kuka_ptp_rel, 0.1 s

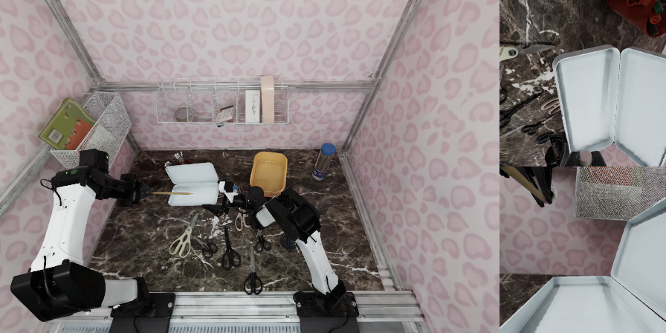R joints 38 130 61 84 -44 6, 338 106 173, 11 98 17, 99 -13 7, 86. L joints 15 77 81 -73 32 -72, 295 287 260, 40 -45 -80, 88 -5 47, 6. Camera -113 -59 885, 64 1 -77, 0 -100 -1

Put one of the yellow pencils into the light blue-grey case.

R: PTP_REL {A1 -0.02, A2 -0.02, A3 -0.05, A4 0.03, A5 0.00, A6 0.00}
R: GRIP(72.1)
L: PTP_REL {A1 -0.58, A2 2.21, A3 0.10, A4 -0.81, A5 0.10, A6 -0.11}
L: GRIP(0.0)
